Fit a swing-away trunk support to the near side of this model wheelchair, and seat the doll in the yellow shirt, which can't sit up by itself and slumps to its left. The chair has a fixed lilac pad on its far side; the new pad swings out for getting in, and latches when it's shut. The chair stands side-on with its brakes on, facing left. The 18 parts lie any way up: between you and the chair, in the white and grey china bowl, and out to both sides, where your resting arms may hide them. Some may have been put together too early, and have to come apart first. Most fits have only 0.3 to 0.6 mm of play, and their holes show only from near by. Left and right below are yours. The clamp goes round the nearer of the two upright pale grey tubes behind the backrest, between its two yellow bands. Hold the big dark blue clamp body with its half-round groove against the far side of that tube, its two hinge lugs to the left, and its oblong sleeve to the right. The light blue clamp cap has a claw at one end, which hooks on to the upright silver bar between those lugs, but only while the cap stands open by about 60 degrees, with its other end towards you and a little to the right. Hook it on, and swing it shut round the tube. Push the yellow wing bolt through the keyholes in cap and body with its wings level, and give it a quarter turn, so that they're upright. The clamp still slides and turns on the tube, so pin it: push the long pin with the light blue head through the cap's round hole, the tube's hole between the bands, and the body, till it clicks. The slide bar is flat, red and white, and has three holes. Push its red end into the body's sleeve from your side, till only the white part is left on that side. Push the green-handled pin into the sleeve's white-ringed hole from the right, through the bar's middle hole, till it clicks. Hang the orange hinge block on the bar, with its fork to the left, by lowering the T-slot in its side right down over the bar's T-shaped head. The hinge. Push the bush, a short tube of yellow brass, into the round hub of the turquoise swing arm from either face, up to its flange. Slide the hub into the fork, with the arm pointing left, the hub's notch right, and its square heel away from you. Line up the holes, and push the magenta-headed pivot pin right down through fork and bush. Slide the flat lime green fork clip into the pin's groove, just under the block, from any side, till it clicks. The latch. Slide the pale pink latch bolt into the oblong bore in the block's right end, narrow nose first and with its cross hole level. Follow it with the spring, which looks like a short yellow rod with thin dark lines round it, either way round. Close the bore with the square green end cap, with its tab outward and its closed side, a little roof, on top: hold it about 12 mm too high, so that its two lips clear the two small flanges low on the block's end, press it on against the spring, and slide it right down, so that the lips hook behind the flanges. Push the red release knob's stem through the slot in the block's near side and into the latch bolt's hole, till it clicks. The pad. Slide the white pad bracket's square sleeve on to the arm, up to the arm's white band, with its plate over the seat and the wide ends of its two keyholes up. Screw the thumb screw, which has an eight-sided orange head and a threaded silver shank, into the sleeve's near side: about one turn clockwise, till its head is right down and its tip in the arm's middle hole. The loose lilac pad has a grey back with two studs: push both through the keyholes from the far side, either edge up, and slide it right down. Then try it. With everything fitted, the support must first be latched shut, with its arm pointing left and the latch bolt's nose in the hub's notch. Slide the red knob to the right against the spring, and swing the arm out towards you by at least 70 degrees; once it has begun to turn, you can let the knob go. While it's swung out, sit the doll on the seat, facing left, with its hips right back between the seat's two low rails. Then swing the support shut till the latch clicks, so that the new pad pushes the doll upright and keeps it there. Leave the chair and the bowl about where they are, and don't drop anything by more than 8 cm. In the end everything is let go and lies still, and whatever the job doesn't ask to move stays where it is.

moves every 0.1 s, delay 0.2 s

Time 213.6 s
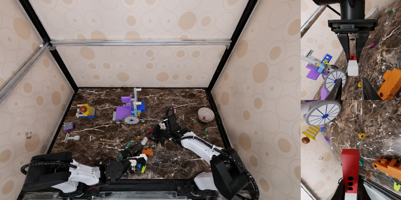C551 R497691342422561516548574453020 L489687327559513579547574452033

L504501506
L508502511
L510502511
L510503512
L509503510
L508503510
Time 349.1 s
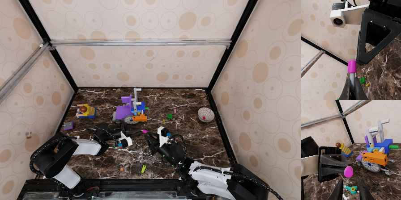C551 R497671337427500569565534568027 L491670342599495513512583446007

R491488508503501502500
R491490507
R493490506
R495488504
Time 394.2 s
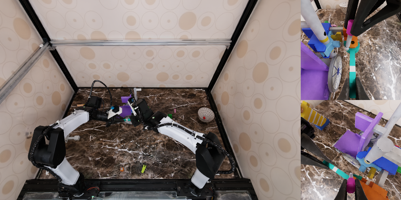C551 R477672368454567558579502561013 L462684366586550510509504401010

R499507499500500498500
R496504498499499500500
R497506498
R497508498
R497508498
R496508498
R496508498
R496508498
R497508498
R497508498
R497508499
R497508498
R498503499
R498498499500500500500
R498498499
R498498499
R498498500
R499498500
R498498500
R498498499
R498498500
R499498501
R499498501 L501501501501500498500
R499498500 L500503502502500497500
R499498500 L500503502502500497500
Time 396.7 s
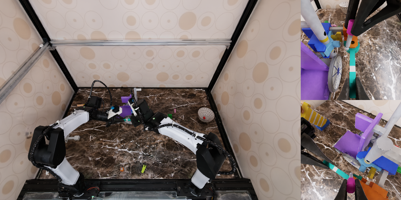C551 R477672367453566558579502561013 L462684366586550510510504401010

R499498501 L499502502
R499498501 L499501502
R499498501
R499498500
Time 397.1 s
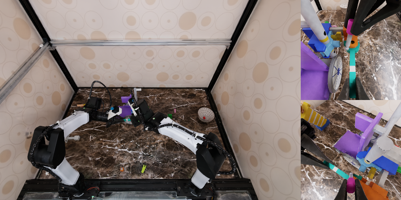C551 R477672367453566558579502561013 L462685366587548511510505401010

R499498500
R499498501
R499498501
R499498501
R499498501
R499498501
R499498501
R500501501499500500500
R500504502499501499500
R500504502
R499506501
R500508501
R500510501
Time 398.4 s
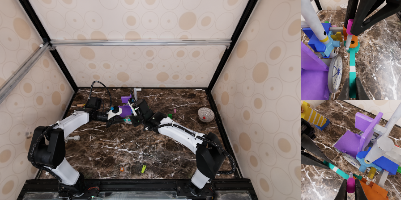C551 R477673368453567558579502561013 L462685366587548511510505401010

R500512501
R500514501
R500516501
R500500500500500500500
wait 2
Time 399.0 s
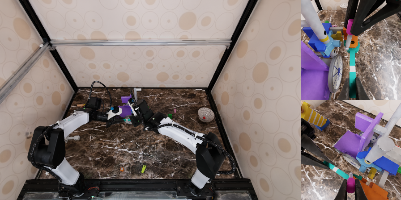C551 R477673368453566558579502561013 L462685366587548511510505401010

hold
R500501500500501499500
R500503501501503497500
R498503500501502498500
R498503499500501498500
R497505497
R497507496498499499500
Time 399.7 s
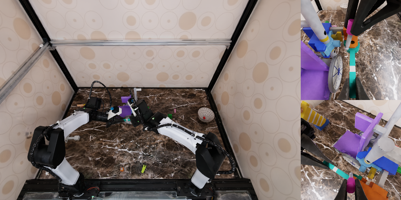C551 R477673368454567559580501561013 L462685366587548511510505401010

R498509495497500498500
R500511494497500498500
R502511496497500497500
R505512497497501496500
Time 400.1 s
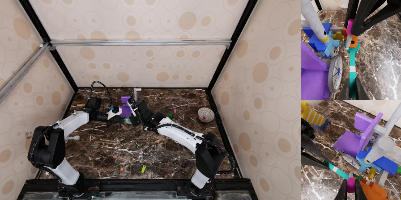C551 R477673368455567559580500560013 L462685366587548511510505401010

R505511499498502497500
R506510500498502497500
R505509501499502497500
R503508501
R500506499499501499500
R499505499500500500500
R499507500
R500509500
R500509500
R500509500
R500508500
R500509500
R500509500
R500508500
R500508500
R500508500
R503506502500502500500
R505504504500503500500
R505507502500504498500
R504509498501503496500
R503511496499501494500
R503513495497499493500
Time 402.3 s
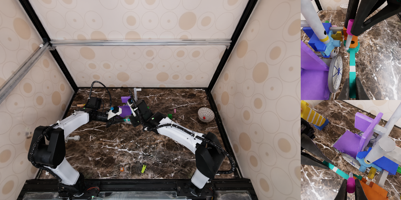C551 R477673368455567559580500560013 L462685367587548511510505401010

R501513495494499495500
R499513494493499496500
R499512495494500500500
R500510497495501503500
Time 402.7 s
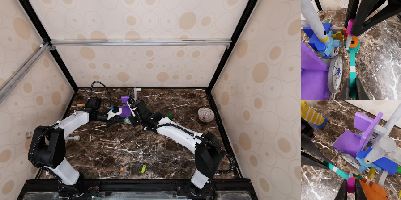C551 R477673368457568559580498560013 L462685367587548511510505401010

R501509499498500503500
R502508499500499503500
R503509499501500500500
R504510499502501498500
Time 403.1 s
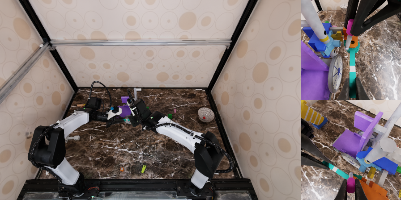C551 R477673368457568559580499560013 L462685367587548511510505401010

R500508499500500499500
R498505499499500500500
R499507500
R499509500
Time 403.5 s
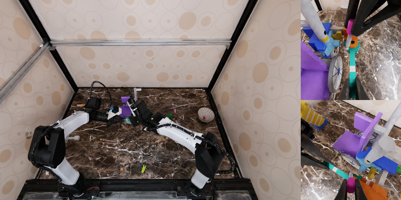C551 R477673368456567560580500560013 L462685367587548511510505401010

R499509500
R499509500
R499509499
R499509500
R499509500
R500509500
R499509500
R499509499
R499504499
R499499499
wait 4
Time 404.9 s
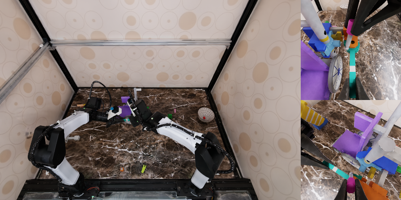C551 R477673367456567560580499560013 L462685367587548511510505401010

L500501501501501498500
L501502502502503497500
L501502502502503497500
L501502501501502498500
L501501501
hold
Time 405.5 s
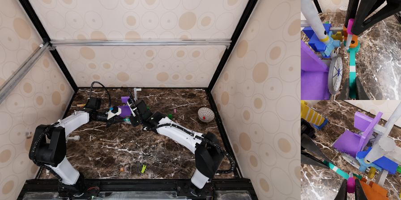C551 R477673367456568559580499560013 L462686367589545510508505400010

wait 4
R498499500
R496498500
R496495500
R496492501
R497489500
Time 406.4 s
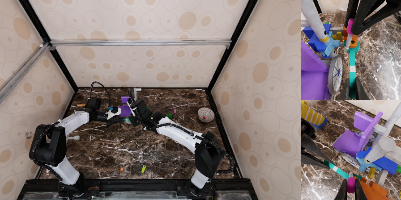C551 R477673368457568559580499560013 L462686367589545510508505400010

R498486499
R498485499498501498500
R499485498495501494500
R500485498493502491500
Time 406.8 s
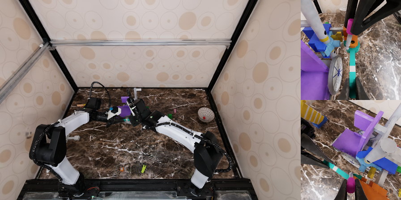C551 R477673368458570558580499560013 L462686367589545510508505400010

R502485496492502490500
R503485495492503489500
R504486494491503488500
R505488493491504487500
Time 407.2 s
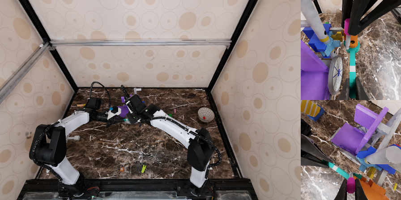C551 R476672369467580550580495560013 L462686367589545510508505400010

R507491493490504487500
R503495496494503492500
R497494500499502498500
R496494501
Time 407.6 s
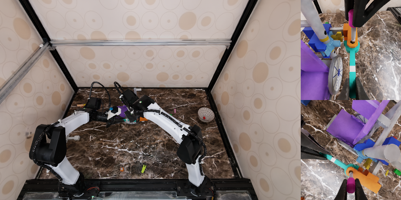C551 R478670367481589542580490559013 L462686367589545510508505400010

R491494504503501504500
R489494506503501505500
R488494506503501506500
R488494506503501506500
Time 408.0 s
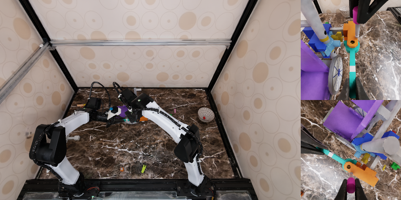C551 R480670365486591539580487559013 L462686367589545510508506400010

R488494506504501506500
R489494506503500505500
R490494505503500505500
R490495505503500504500
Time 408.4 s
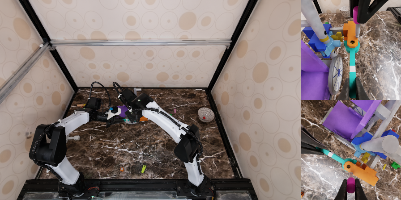C551 R480670365486591539581488558013 L462686367589545510508506400010

R492495505503500504500
R494495504502499503500
R496495503502500503500
R498495502
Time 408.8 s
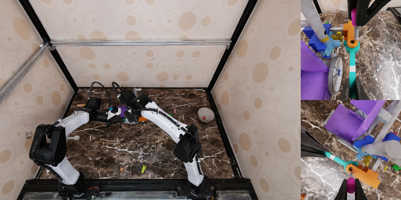C551 R478670366484590541581488557013 L462686367589545510508506400010

R500495501
R501496500
R502497500
R502497500
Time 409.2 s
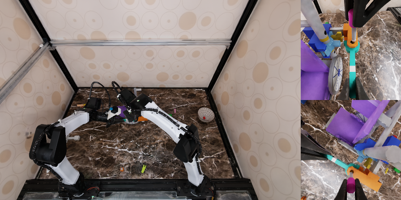C551 R477670367483589541581489557013 L462686367589545510508506400010

R502497500
R502497500
R502497499
R502497500
R502497500
R502497499
R501497499
R501498499
R502498500 L501497498500498501500
R502498500 L501495496500496502500
R501498499 L500495496500496502500
L500494496500497502500
L500495497
L500495497
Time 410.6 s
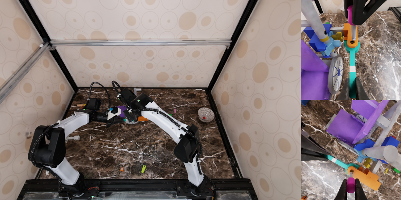C551 R477669366482589542581490557013 L462686367589545511510506401010

L501496497
L501496497
L501497498
L501497498
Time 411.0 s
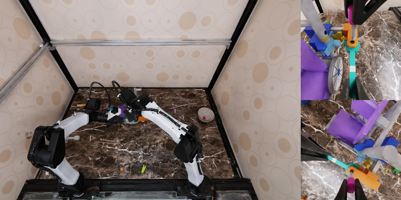C551 R477669366482589542581490557013 L462685366588545512510506401010

L502498498
L502499498
L502499498
L502499498500500502500
L502499498
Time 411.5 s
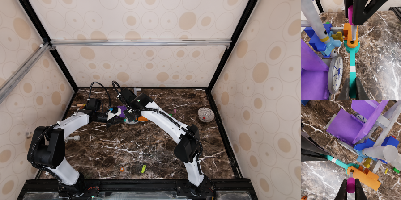C551 R477669366482589542581489557013 L462685366588545512511506401010

L502499498
L502499499
L502499498
L502499499
L502499499
L502499499
L502499498
L502499499
L502499499
R502501502500500502500 L502499499
R504502505501501504500 L502499498
R502502504501500505500 L502499499
R500500505501500504500 L502499499
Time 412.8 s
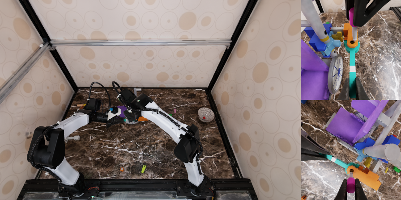C551 R478670366482589541581490557013 L462686366588545512511506401010

R498500505 L502499499
R497500504 L502499499
R497500503 L502499499
R497500503 L502499499
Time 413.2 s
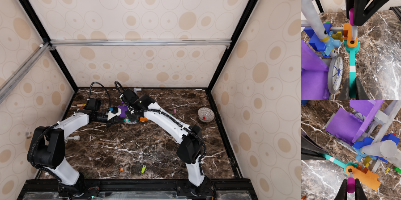C551 R479670366480589542582491557013 L462686366588545512511506401010

R497500503 L502499499
R497500502 L502499499
R498500502 L502499499
R498501501 L502499499
L502499499
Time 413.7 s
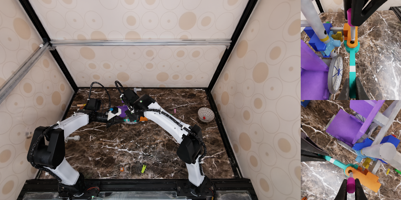C551 R478670367479588542582492557013 L462686366588545512511506401010

L502499499
L502499499
L502499499
R498501499 L502499499
R496501498500499499500 L502499499
R496501498 L502499499
R498501499 L502499499
R498501500 L502499499
L502499499
R498501500 L502499499
R498501500 L502499499
L502499499
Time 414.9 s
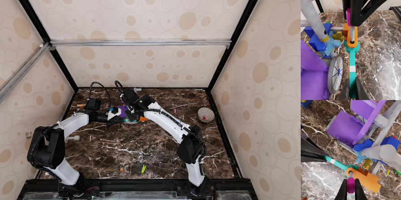C551 R478670367479588542582492557013 L462686366588545512511506401010

L502499499
R499498499 L502499499
R500498498 L502499499
L502499499
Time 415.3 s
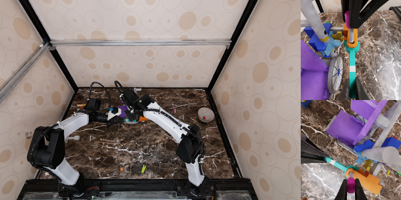C551 R477670368479588542582492557013 L462686366588545512511506401010

R501501499 L502499499
L502499499
L502499499
L502499499
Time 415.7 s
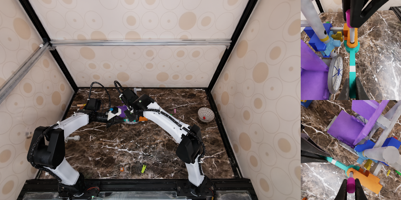C551 R477670367479588542581492558013 L462686366588545512511506401010

L502499499
L502499499
R500502500501500501500 L502499499
R501503500502500502500 L502499499
R501504500 L502499499
L502499499
R501494499503500502500 L502499499
R501493499503500503500 L502499499
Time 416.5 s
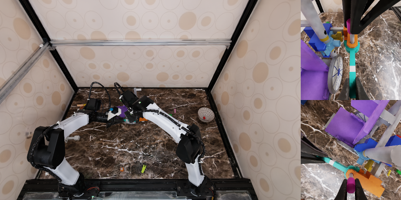C551 R478673367480589542581491557013 L462686366588545512511506401010

R501493499502500503500 L502499499
R501492500502500503500 L502499499
R501490499502500503500 L502499499
R501490499502500503500 L502499499
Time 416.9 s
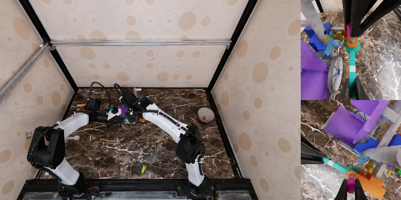C551 R478674367481589542581490557013 L462686366588545512511506401010

R501490499502500503500 L502499499
R501490499502500503500 L502499499
R501490499502500503500 L502499499
R501491499502500503500 L502499499
R500495500 L502499499
L502499499
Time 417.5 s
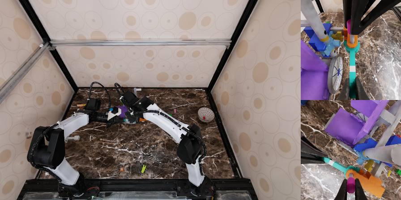C551 R478673367479588543582491557013 L462686366588545512511506401010

L502499499
R500503501 L502499499
R500502501 L502499499
R500502500 L502499499
R500502500 L502499499
R500502500 L502499499
L502499499
L502499499
L502499499
R501501501 L502499499
R502501502 L502499499
R502503502 L502499499
R502505502 L502499499
R501506501 L502499499
R501505502 L502499499
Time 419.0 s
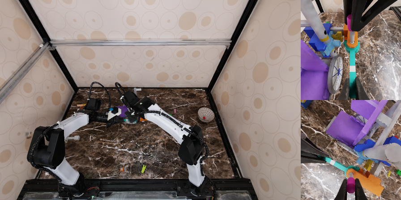C551 R478672367478587544582492557013 L462685366588545512511506401010

R501504501 L502499499
R501505501 L502499499
R501506501 L502499499
R501508502 L502499499
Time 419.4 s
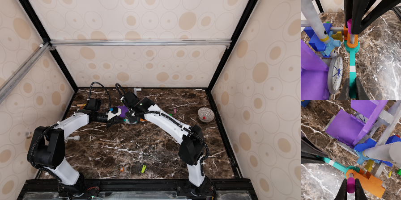C551 R478673367478587544582492557013 L462686366588546512511506401010

R501508502 L502499499
R501508502 L502499499
R501507502 L502499499
R501507502 L502499499
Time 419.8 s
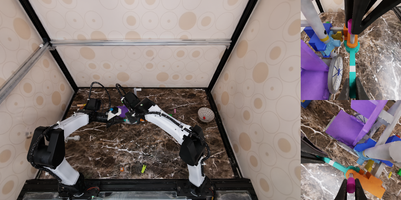C551 R478673367477587545582492557013 L462686366588546512511506401010

R501507502 L502499499
R501507501 L502499499
R501506501 L502499499
R500505501 L502499499
R500503501 L502499499
R501503501 L502499499
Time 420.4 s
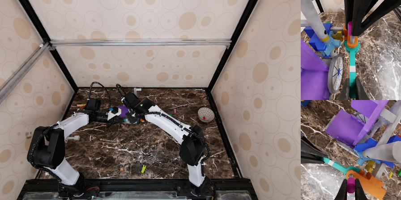C551 R478674367477587544581492558013 L462686366588546513511506401010

R501503501 L502499499
R500503501 L502499499
R500503501 L502499499
R500503501 L502499499
R500503501 L502499499
R500503501 L502499499
R500502501 L502499499
R500502501 L502499499
L502499499
L502499499
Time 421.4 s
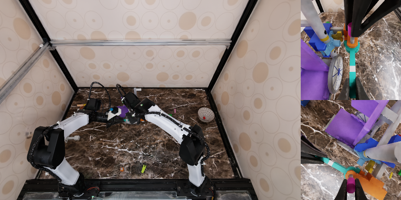C551 R478675367478587543581492558013 L462686366588546513511506401010

R500496500 L502499499
R501494500 L502499499
R501494500 L502499499
R500494499 L502499499
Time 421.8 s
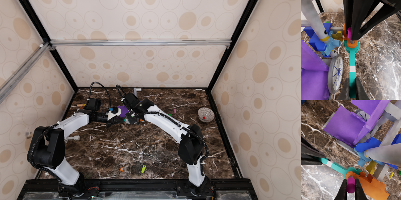C551 R478676368478588543581492558013 L462686366588546513511506401010

R500494500 L502499499
R500498499 L502499499
R499503498502500501500 L502499499
R499504498 L502499499
R499506498 L502499498
R499507498 L502499498
R499508499 L502499499
R499510499 L502499499
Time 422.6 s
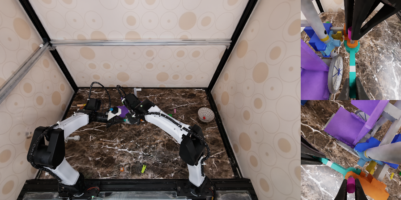C551 R478676367477587544581492558013 L462686366588546513511506401010

R499511499 L502499498
R501514498500500498500 L502499498
R502517497498500497500 L502499499
R502519496497500496500 L502499498
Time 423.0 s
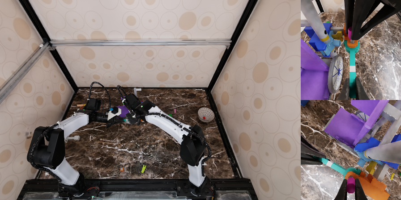C551 R478676367477586545581492557013 L462686366588546513511506401010

R503521495497500495500 L502499498
R501516497498500497500 L502499498
R499510499500500498500 L502499499
R499511499 L502499498
R500511499 L502499499
R500511499 L502499498
R499511499 L502499499
R500511499 L502499498
R500511499 L502499499
R500511499 L502499498
R500510499 L502499498
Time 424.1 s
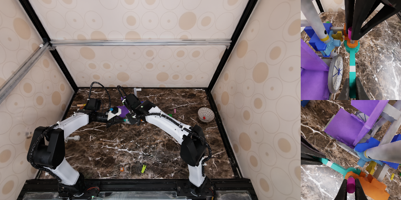C551 R478677367477586545581492557013 L462686366588546513511506401010

R500508499 L502499498
R500508499 L502499498
R500507499 L502499498
R500507499 L502499499
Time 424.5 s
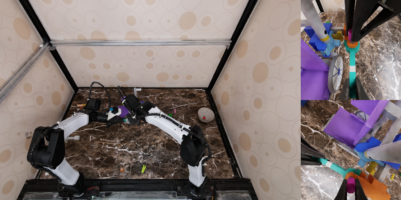C551 R478678368477586545582492557013 L462686366588546513511506401010

R500506499 L502499499
R500506499 L502499498
R500506499 L502499498
R501505499 L502499498
R501505500 L502499498
R501505500 L501500499
R501505500 L500500500500500500500
R501505499
R500505499
R500505499 L501500500500500500514
R501505500 L501500500500500500512
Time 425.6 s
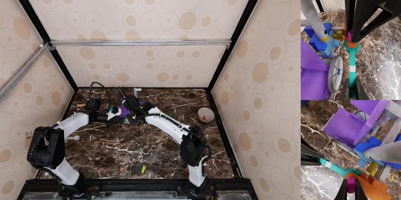C551 R478678368477586545582491557013 L462686366588546513511506401010

R501505500 L500501499500500500508
R501503499 L498501498
L497502498
L497502498
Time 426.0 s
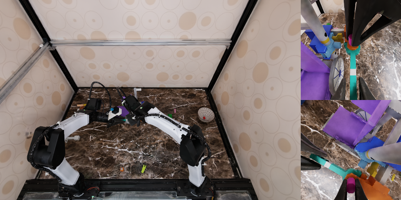C551 R478679368478586545581491557013 L462685367588546513511508401021

L498501498
L499501497
L499501498
hold
hold
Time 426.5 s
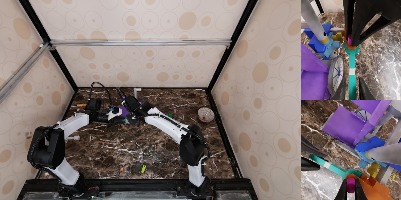C551 R478679368478586545581491557013 L462686366588546513511507401021

hold
hold
hold
hold
